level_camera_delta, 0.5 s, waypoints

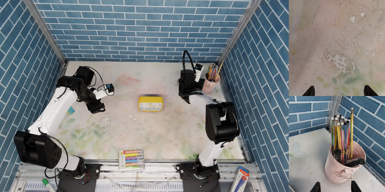R 350 754 583, 69 33 65, 73 -27 -63, 37. L -209 726 388, 28 95 14, 49 -2 -87, 63. Camera 909, 2 85 52, 100 -2 0

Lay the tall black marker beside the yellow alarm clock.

R500500500500500500501 L381520455481466525501
